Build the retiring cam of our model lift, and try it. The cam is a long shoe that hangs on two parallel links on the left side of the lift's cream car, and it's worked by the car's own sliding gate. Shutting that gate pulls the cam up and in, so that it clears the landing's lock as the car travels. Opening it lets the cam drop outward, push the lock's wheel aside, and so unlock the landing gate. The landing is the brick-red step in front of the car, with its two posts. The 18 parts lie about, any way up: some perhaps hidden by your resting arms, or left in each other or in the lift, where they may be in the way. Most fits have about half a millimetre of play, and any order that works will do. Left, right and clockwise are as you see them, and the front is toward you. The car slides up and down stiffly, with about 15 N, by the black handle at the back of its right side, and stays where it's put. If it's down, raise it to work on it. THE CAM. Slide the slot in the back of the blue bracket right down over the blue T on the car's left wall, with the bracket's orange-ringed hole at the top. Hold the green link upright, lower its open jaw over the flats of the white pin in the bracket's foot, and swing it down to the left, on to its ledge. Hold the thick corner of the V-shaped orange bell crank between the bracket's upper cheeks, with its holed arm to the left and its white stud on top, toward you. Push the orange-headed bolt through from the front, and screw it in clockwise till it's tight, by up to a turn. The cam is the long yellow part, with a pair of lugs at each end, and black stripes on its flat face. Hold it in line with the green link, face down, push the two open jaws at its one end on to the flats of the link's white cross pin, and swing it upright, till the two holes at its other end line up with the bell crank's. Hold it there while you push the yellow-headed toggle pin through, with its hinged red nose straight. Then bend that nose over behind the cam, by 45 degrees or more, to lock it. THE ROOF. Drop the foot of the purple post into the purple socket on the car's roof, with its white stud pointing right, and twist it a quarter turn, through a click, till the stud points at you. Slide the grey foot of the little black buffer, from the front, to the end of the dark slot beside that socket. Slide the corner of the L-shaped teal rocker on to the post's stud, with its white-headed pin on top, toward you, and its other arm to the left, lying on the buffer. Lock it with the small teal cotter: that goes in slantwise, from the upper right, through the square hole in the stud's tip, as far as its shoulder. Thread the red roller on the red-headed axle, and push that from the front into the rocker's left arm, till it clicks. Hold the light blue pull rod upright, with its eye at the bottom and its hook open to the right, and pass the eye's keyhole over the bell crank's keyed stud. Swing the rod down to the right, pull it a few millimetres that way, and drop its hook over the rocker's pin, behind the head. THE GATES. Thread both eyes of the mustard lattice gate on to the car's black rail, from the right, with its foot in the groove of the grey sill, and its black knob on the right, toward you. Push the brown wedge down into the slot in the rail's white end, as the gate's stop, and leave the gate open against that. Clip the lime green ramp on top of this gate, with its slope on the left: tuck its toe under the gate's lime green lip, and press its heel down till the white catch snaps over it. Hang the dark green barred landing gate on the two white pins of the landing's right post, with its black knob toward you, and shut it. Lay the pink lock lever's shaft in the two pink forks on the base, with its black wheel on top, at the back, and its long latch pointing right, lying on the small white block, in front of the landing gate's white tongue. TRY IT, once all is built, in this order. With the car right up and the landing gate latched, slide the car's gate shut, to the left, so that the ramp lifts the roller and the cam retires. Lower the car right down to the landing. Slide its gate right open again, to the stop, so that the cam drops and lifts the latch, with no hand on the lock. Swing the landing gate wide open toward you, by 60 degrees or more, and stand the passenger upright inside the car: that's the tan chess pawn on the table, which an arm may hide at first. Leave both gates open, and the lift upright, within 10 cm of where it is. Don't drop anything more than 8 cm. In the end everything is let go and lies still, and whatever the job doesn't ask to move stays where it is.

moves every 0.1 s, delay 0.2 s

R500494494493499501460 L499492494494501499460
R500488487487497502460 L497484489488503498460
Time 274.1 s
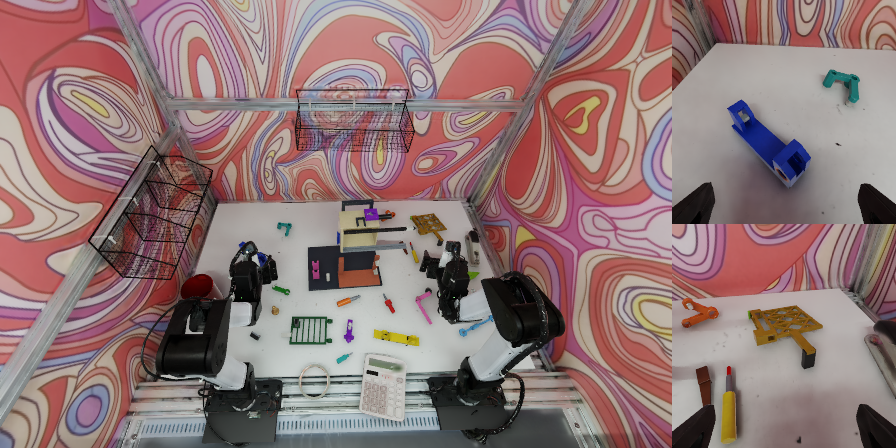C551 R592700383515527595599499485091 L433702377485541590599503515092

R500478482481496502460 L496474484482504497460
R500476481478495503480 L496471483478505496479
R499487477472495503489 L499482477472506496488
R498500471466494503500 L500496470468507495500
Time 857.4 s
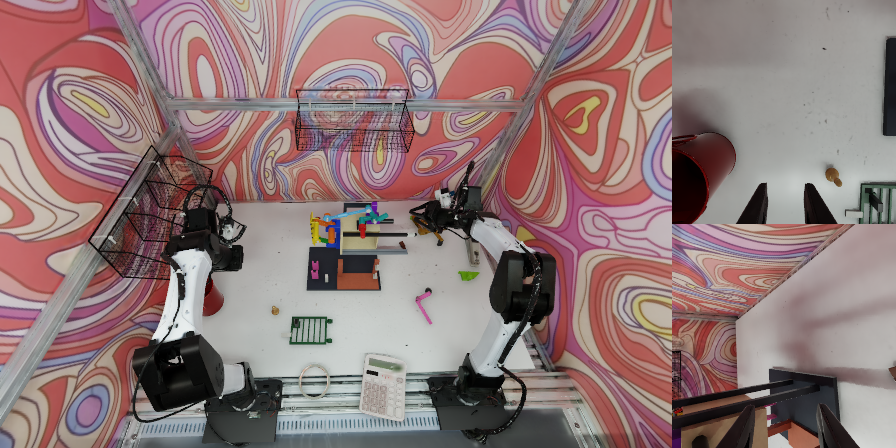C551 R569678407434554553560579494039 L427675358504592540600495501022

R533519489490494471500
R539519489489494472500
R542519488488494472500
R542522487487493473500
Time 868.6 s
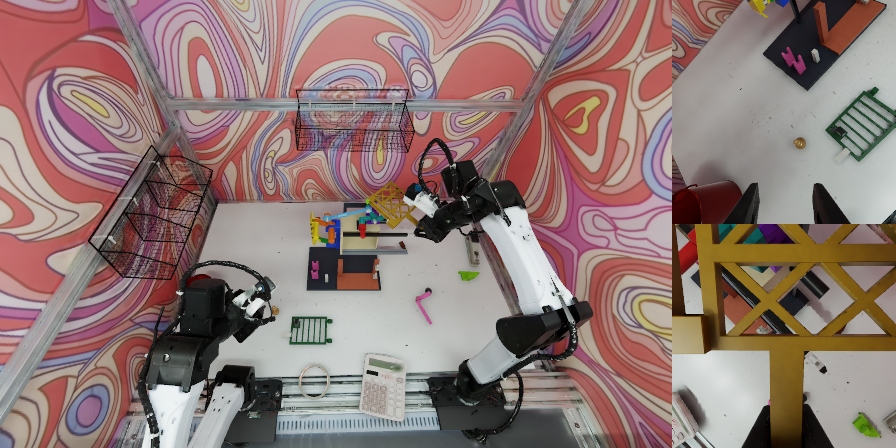C551 R556648364465587533569500573018 L453663322528571565566535434034

R477470465507486507490 L510504496505512504500
R480473463505487508490 L509502499506512505500
R481477460503488509490 L508501500507512505500
R477479454501487509490 L511501500508514506500
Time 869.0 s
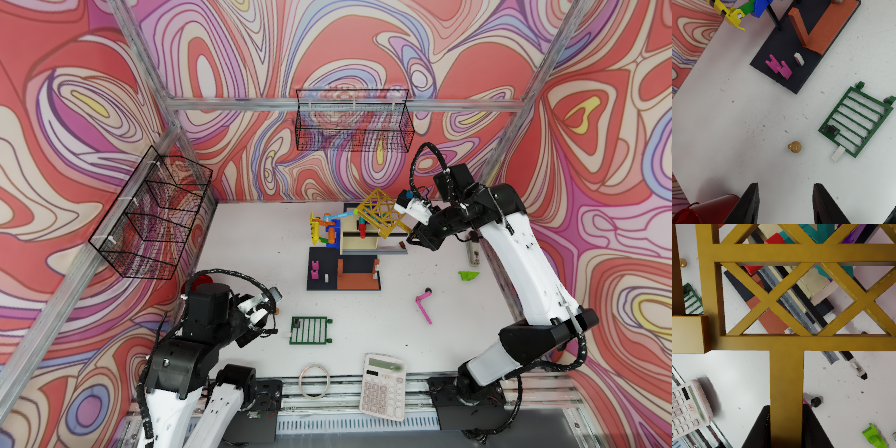C551 R549644355459587528559502581018 L456665320533570563556540427034

R482482461501489509490 L509500500507512504500
R484490461497492509490 L510500502508512505500
R484499460493495509490 L510500503509512505500
R479503454489494509490 L512500502510514505500
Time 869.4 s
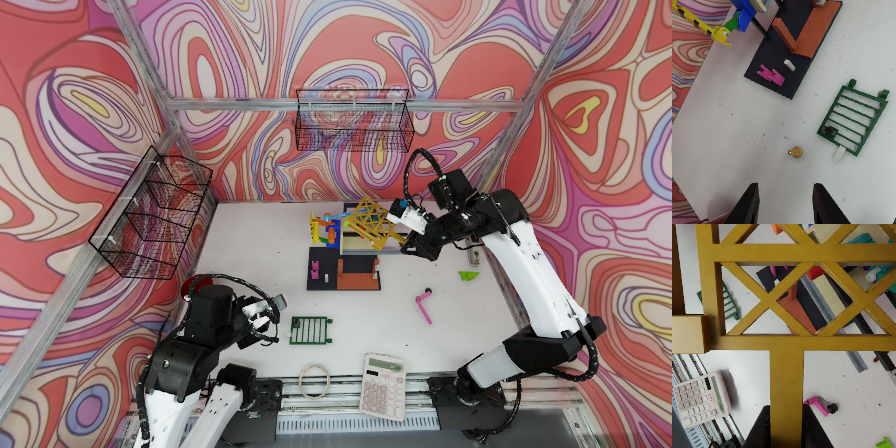C551 R543642346453586522550506586018 L459665319536569562545546423034

R476508458487496510490 L512499502510515506500
R476512465486499510490 L513498503511516507500
R478512472487501509490 L513498503511515506500
R474513481488501510490 L512499504511514506500
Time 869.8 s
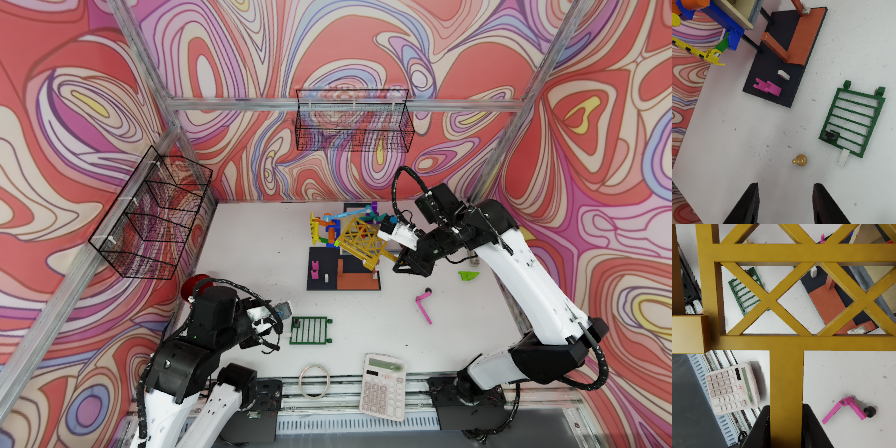C551 R537648335451587507546519587018 L462665318542567561532552421034

R471513488489501510490 L511499505511513506500
R468518491488501510490 L512498504511514506500
R474511495492501509490 L509498504509510505500
R473514498492500508490 L509499504510511505500
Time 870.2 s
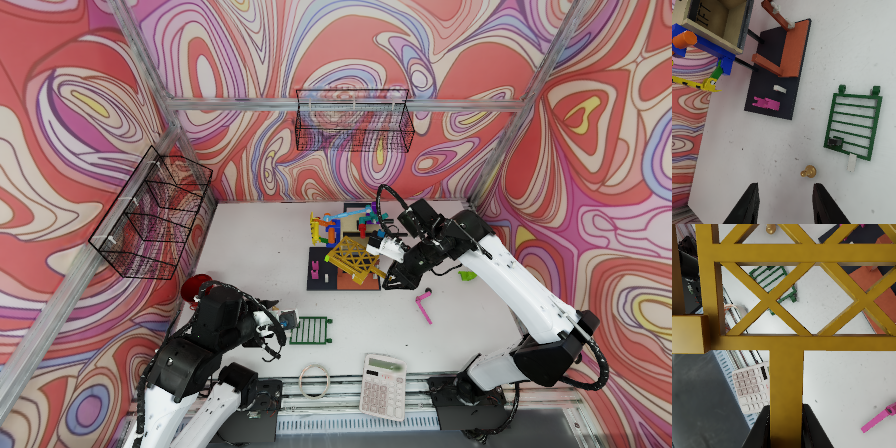C551 R530658329450586492547534581018 L466665318548565559515560421034

R470515499493500508490 L511499504511513506500
R471515498493499508490 L511500504510513506500
R469520498492498507490 L514498504511514506500
R469521499492498508490 L514498504512515507500
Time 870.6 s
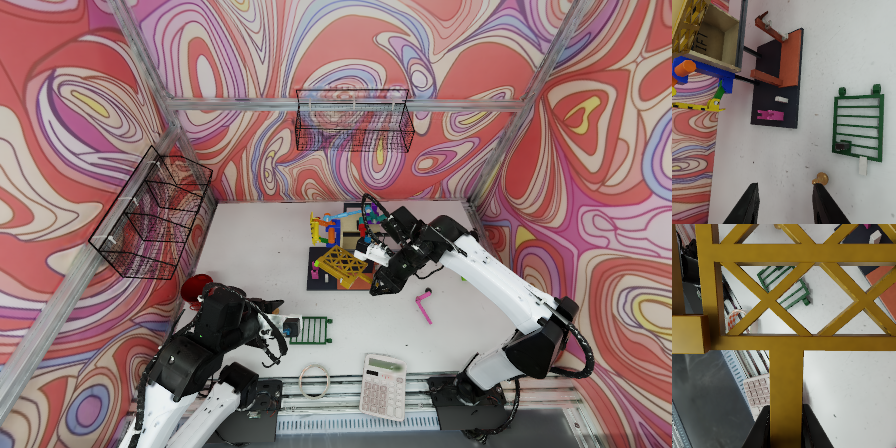C551 R522666328450585484548543577018 L469664317551563558502566425034

R472516498494498508490 L513500504511513507500
R471518497494498508490 L512500505511512507500
R470519496494497508490 L512500505511512507500
R469520496493497508490 L512500505511512507500
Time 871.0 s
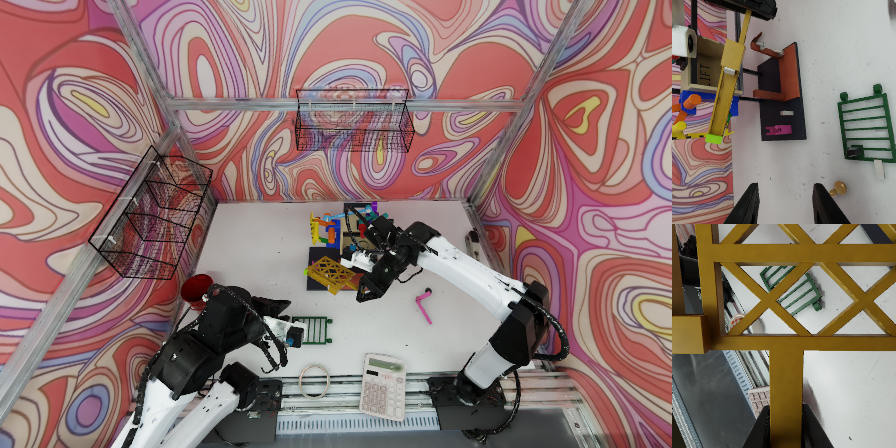C551 R515676329450584476548549573018 L473664317556561556488573432034

R470522495493497507490 L512500505512513507500
R474519495494497507490 L512500505513513507500
R480509495496498508490 L510500505511510505500
R487499496498498508490 L513504508508508504500
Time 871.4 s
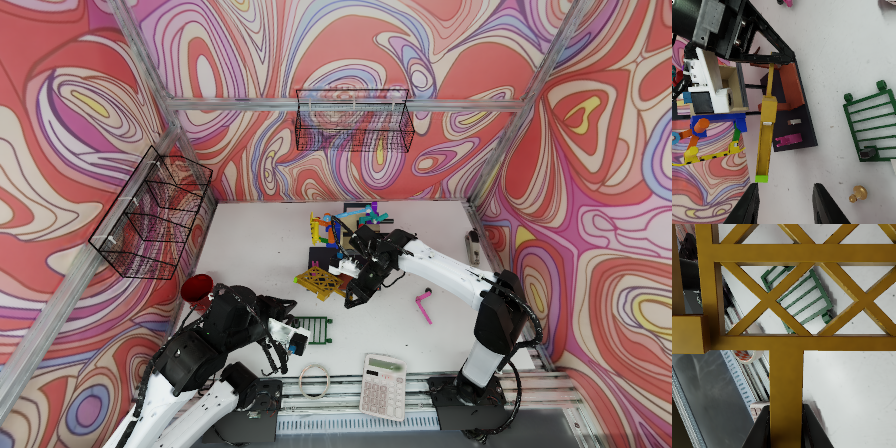C551 R508686328451582469546554570018 L476663317559560554475577442034

R492492496499499508490 L514508512506505503500
R494490496499499507490 L513509512504503502500
R495491496499499507490 L511508512504502501500
R496491495499499506490 L510505511504501499500
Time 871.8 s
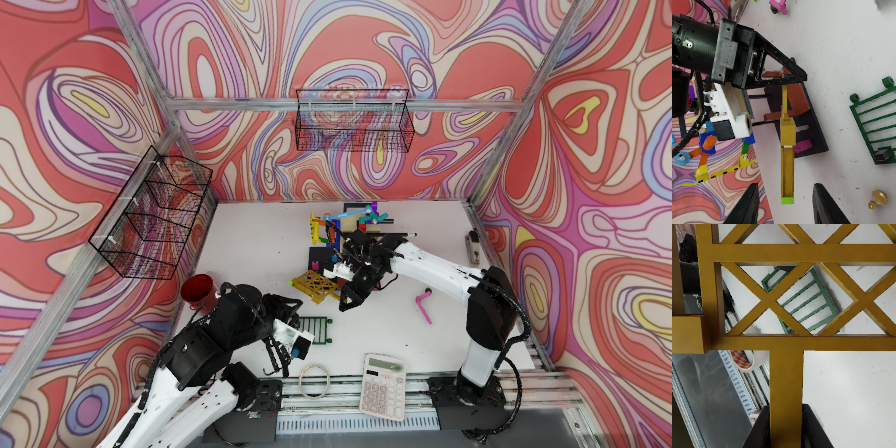C551 R505688328450580468545556569018 L480665318560560552467578447034

R496491495499499506490 L509504510504500499500
R497491496500499505490 L509505510503500499500
R498491497501499504490 L509505510
R499491498501499503490 L508506510
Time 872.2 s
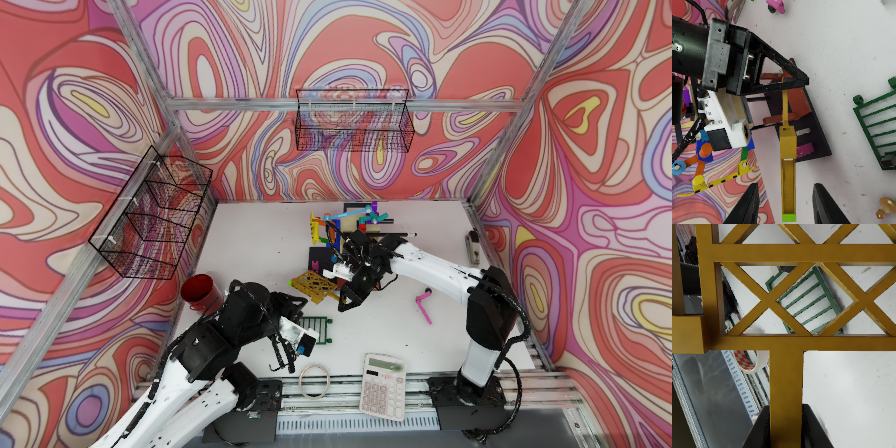C551 R505688327448579467544558569018 L482666320561560553467579449034

R500492499502499503490 L508505508
R501493499 L506503506
R501496500 L504501505
L502501504
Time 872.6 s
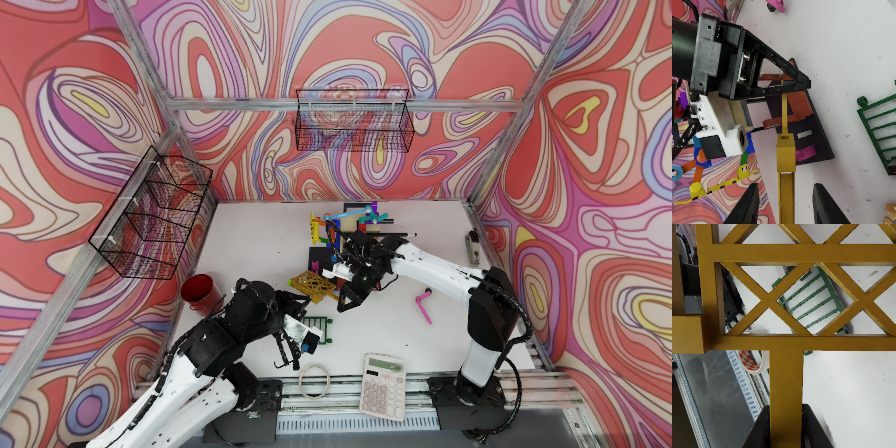C551 R504687327446577466542559569018 L484668322560560553466579449034

L502502503
R500502501 L502502503
R500502501 L502502503
R500502501 L501501502
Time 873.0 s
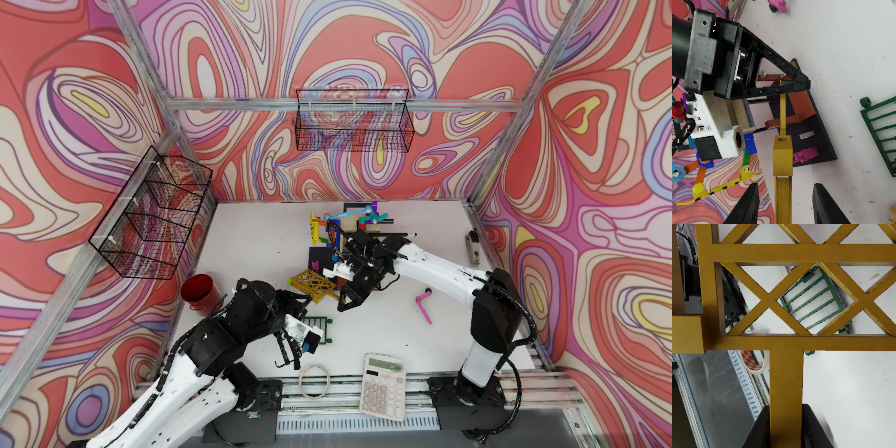C551 R504686327446577467541559569018 L484668322561559553466580450034

R500502501
hold
hold
hold
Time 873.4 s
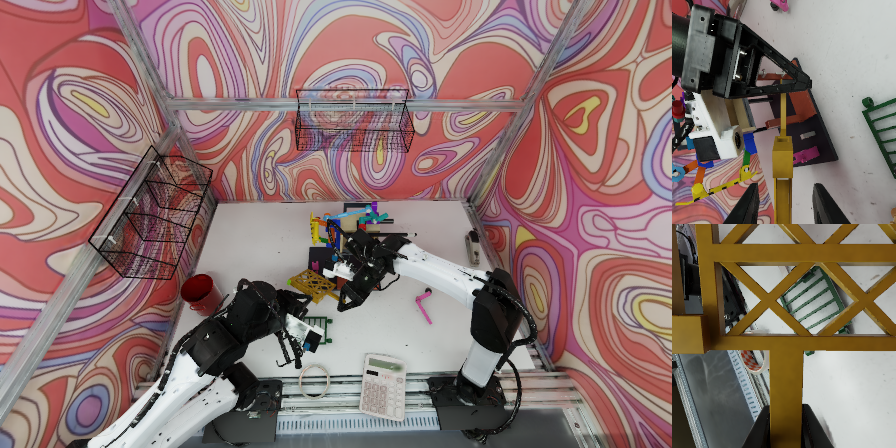C551 R504686327446577467541559570018 L484668323561558554467580450034

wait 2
L504503503500500501500
L507507507500499502500
L510510510
L510511511
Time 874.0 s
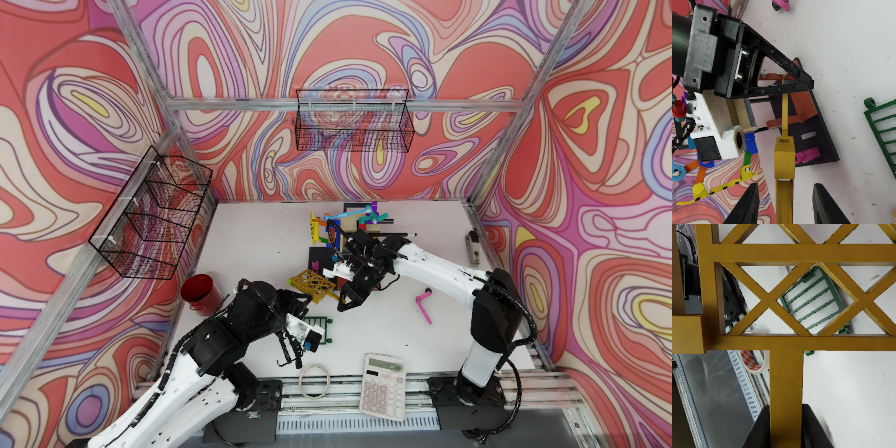C551 R504686327446577467541559570018 L485669323561558554467580450034

L509507511
L506502508
L505500507
L505501506
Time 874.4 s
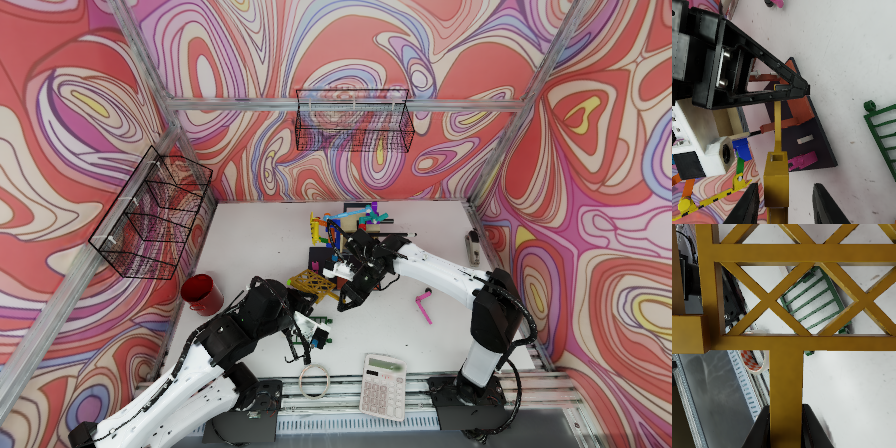C551 R504686327446577467541559570018 L488672326559560554466579449034

L506504506
L507505506
L506505506
L504502504
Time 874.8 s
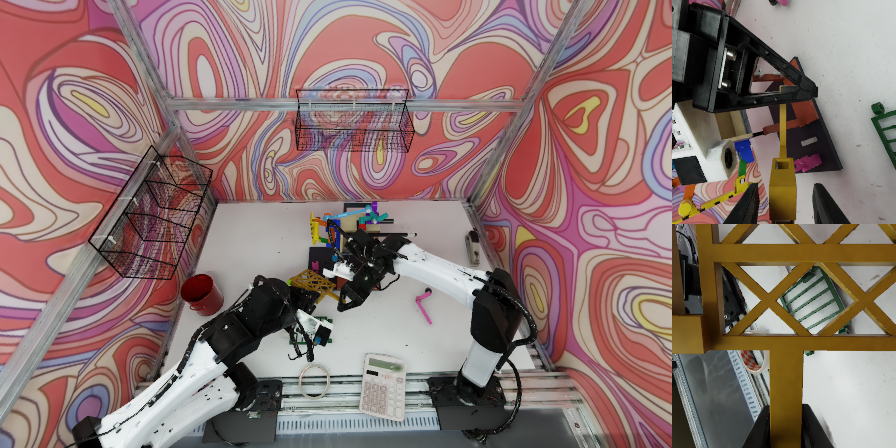C551 R504686327446577467541559570018 L489673327559560554466579449034

L502500503
L501499502
hold
hold
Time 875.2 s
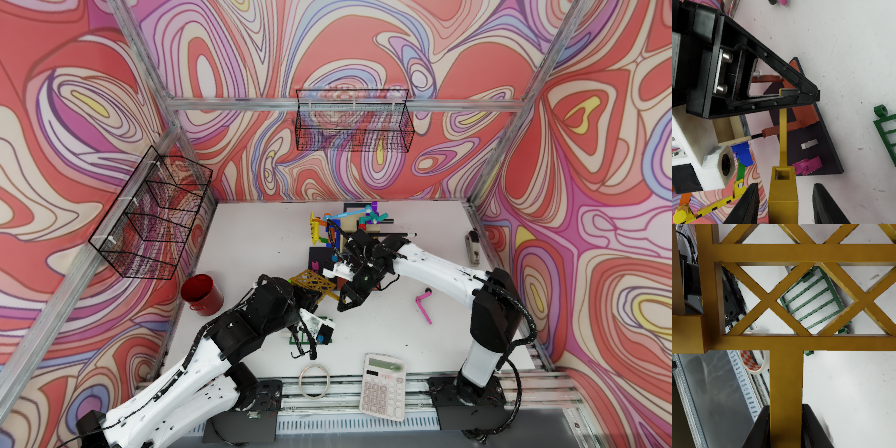C551 R504686327446577467541559570018 L490674328559559554467580450034

hold
L500501501500500500466
L500500500500500500466
L500500500500500500485
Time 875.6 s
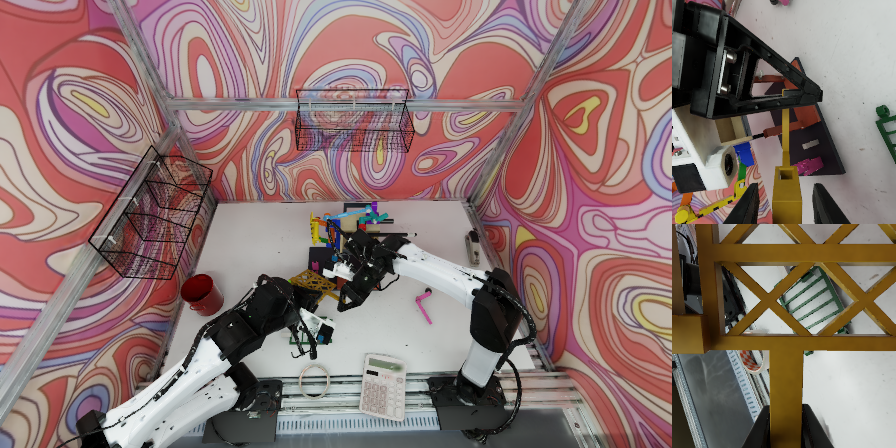C551 R504686327446577467541559570018 L490674328559559555467580450015

L501499500500501500485
L500500500500500500484
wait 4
R500499500499500500514
R500500500499500500512
R500500500500500500510
hold
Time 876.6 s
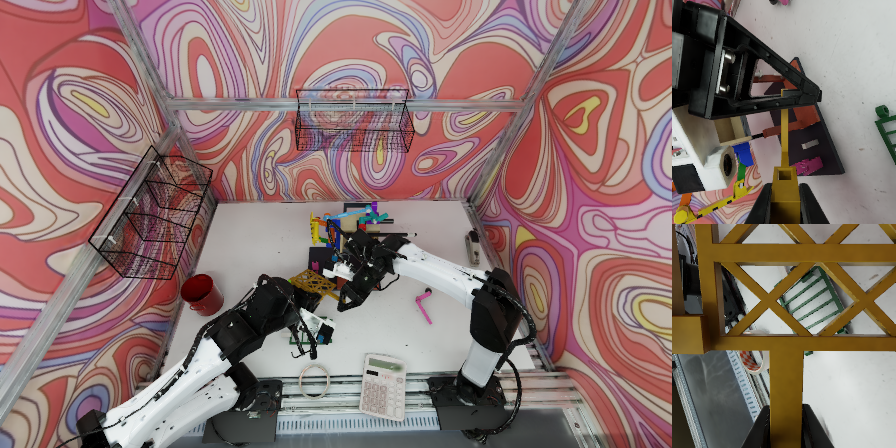C551 R504686327446577467541559570029 L490674329559559555467580450016

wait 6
R504494502
R509488505
R513481508
R517478509
R519478507
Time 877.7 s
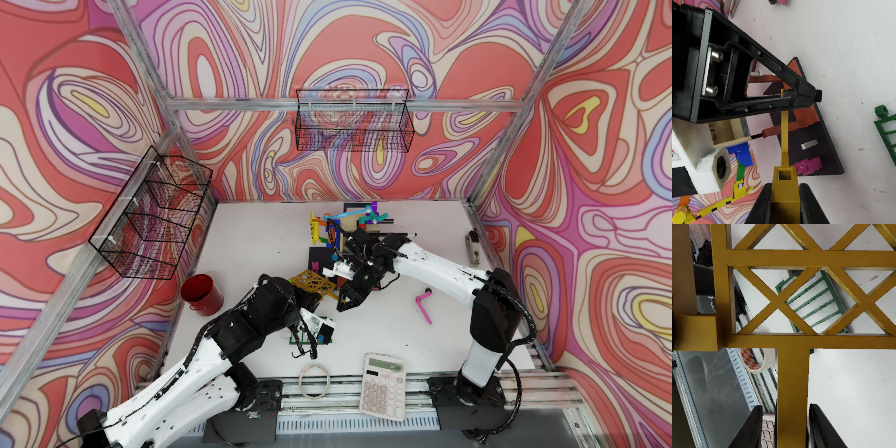C551 R505684328446577467540558571029 L490674329559559554466580449016

R519480503
R514487498497499498500
R509493495497499499500
R506498494497499499500
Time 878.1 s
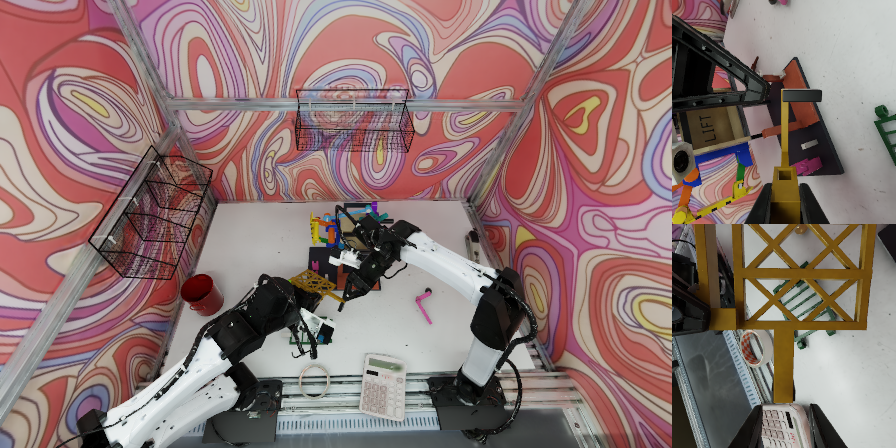C551 R509677332445578469541557571029 L490674329559559554466580449016

R504499495
R503498496
R503498496
R502498497
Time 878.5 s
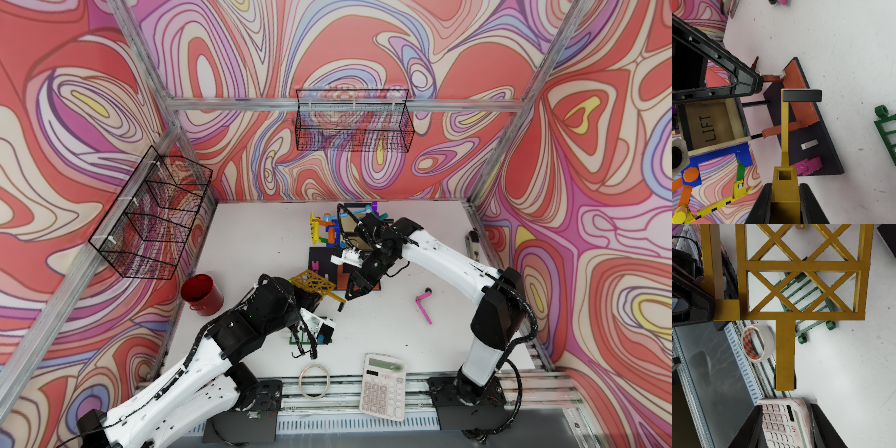C551 R510677332446578468541558570029 L490674329559559554466580449016

R501498498
R501498499
hold
hold
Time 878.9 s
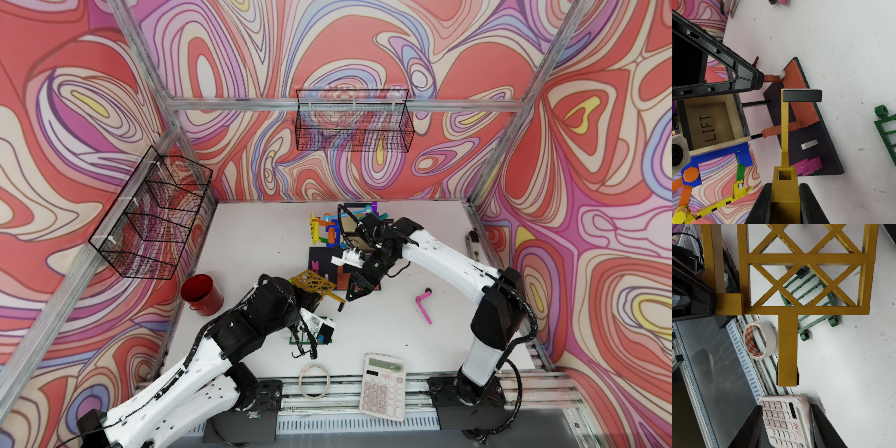C551 R510677331446578466541559570029 L490674329559559554466580449016

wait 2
R509495498502501499500
R517490496503503498500
R530485493506505497500
R540482490508507495500
R541485491508507494500
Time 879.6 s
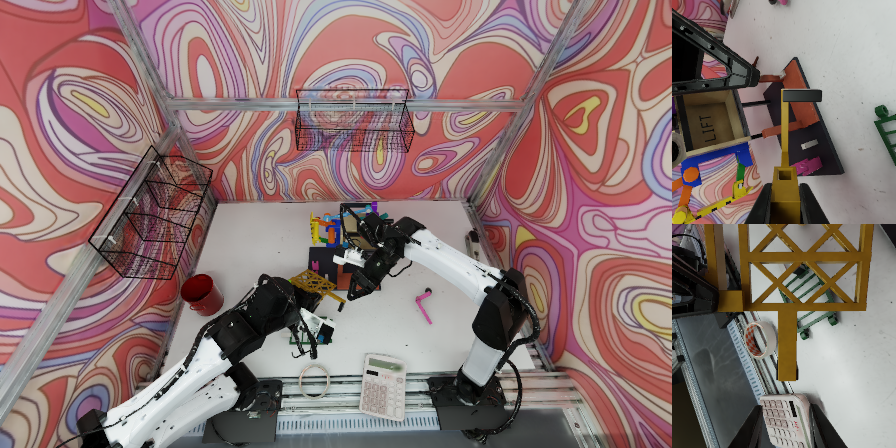C551 R513675331445577468542558570029 L490674329559559554466580449016

R544491494508509494500 L502500502497498498490
R546498497508511493500 L505500504494496495490
R549501498509513493500 L507499505492494493490
R548500505509515494500 L510498506489492490490
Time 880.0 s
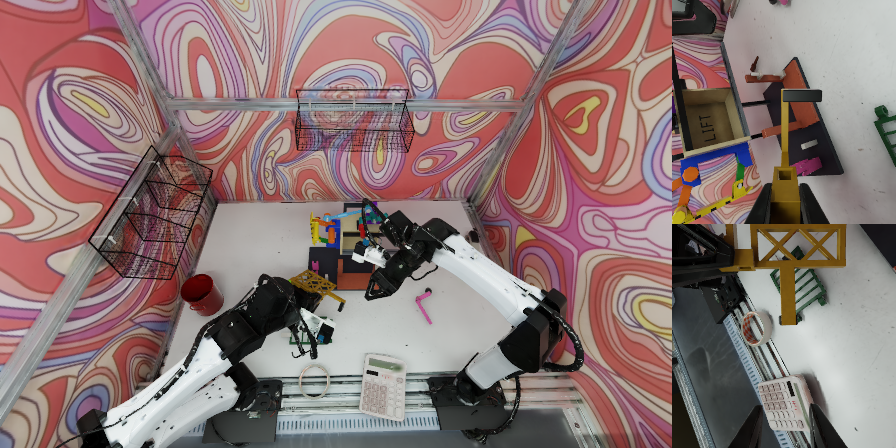C551 R526669328445581479549552570029 L490675329559560554468579447016

R547500511508518495500 L512494506488490487490
R538503513506516495500 L511491506490491487490
R538504512504517493500 L512489505489491486490
R540503511503519492500 L512488505488490485490
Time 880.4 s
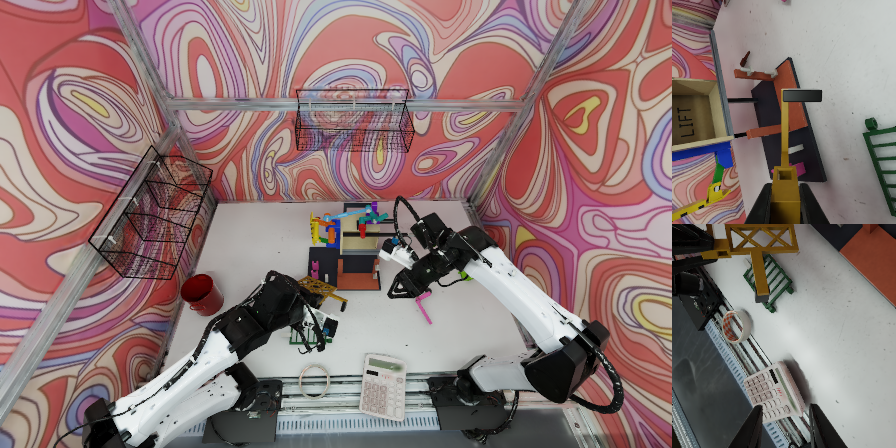C551 R539667330444583494560546566029 L492678330557564552476573436016

R533503508502516493500 L512486504490492487490
R538502507501519491500 L512485504489491486490
R541502507500521490500 L512485503488489485490
R533504505499517491500 L510485502491492487490
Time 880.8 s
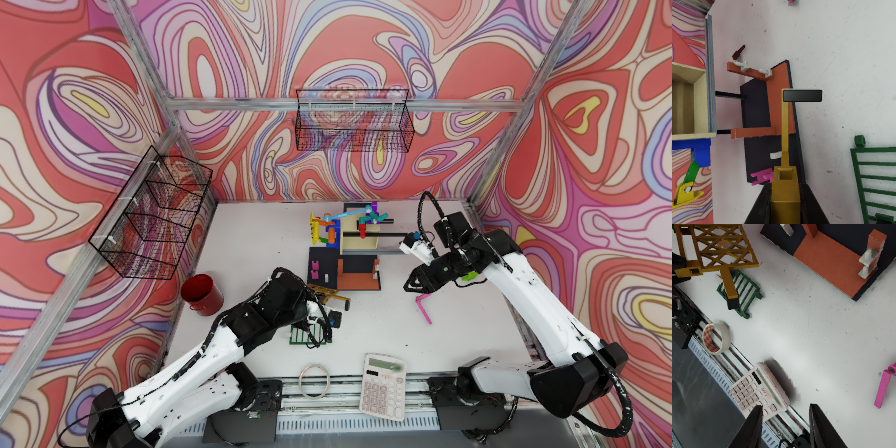C551 R550665334448585507573540556029 L494680331558566548490565424016

R536504507500519490500 L510485502490490486490
R539504509501520489500 L510484502488488485490
R532504508501516490500 L509484502491491488490
R535505513503517489500 L510482502491490487490
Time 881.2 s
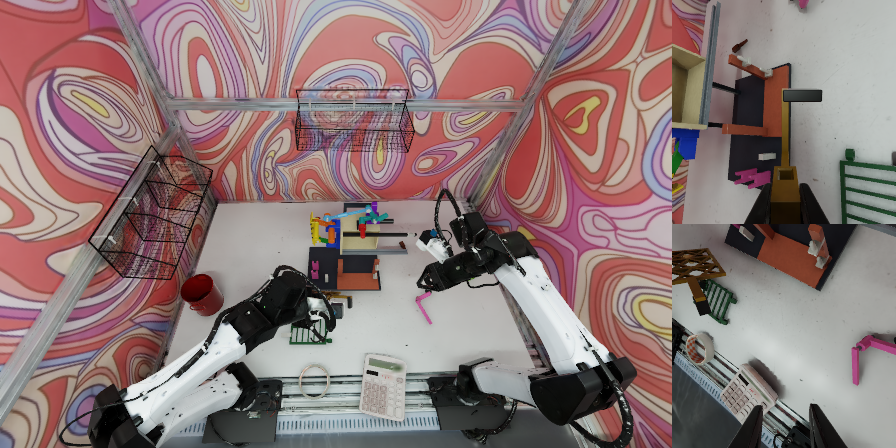C551 R560666336456588515584535542029 L494681331558566547505555417016

R537506517503518488500 L511481502491489486490
R533506516504517490500 L510482502492491488490
R535508523505517489500 L510481506493490488490
R534510528506516489500 L510480508493489488490
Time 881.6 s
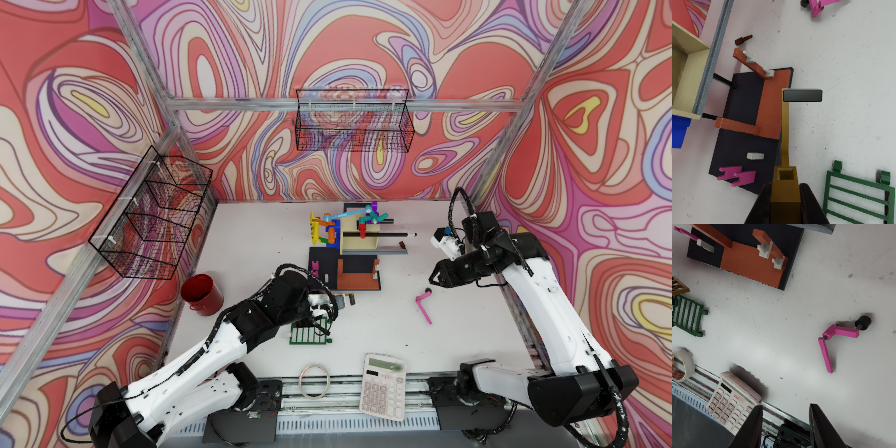C551 R570667340466591523592527528029 L496680331559566546519545413016

R536511531507516489500 L511479509493488488490
R537515536507516488500 L512479511494487488490
R537518539507515488500 L512478514494486487490
R536518540507515489500 L512479515494486488490
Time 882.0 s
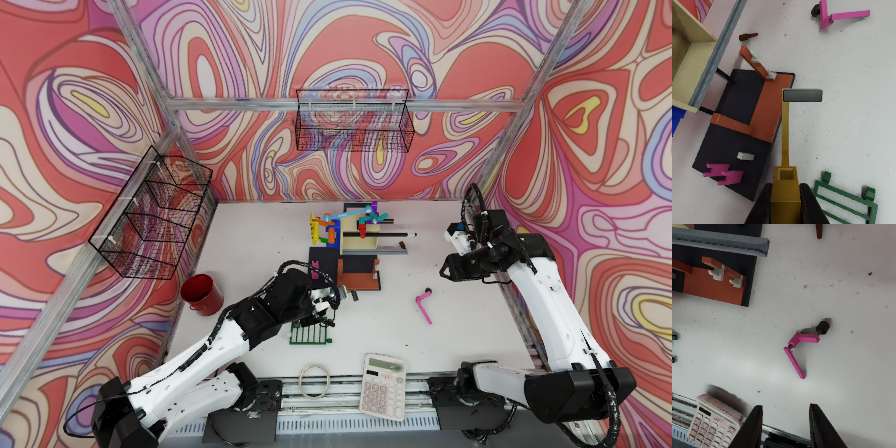C551 R579668346477592531597518518029 L498678332560565546532534411016

R535516538507514489500 L514481520492485487490
R533514537508513490500 L516482523491483486490
R524510527506510492500 L518488528488482487490
R516507518505507494500 L519492531487481487490
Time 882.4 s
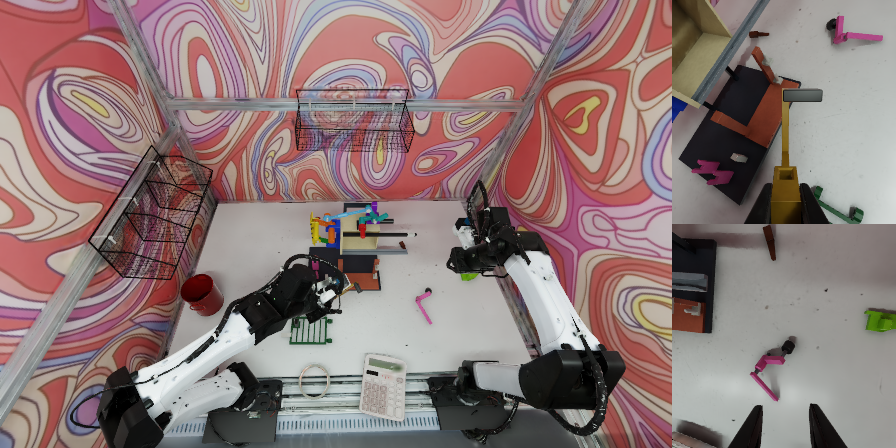C551 R588673356488592538599510508029 L501677335559565547546521414016

R510504511503505496500 L518496531487483489490
R508504508502505496500 L514498528489485490490
R507504506501504497500 L510498524491488492490
R507505506501504497500 L509495518494492493490
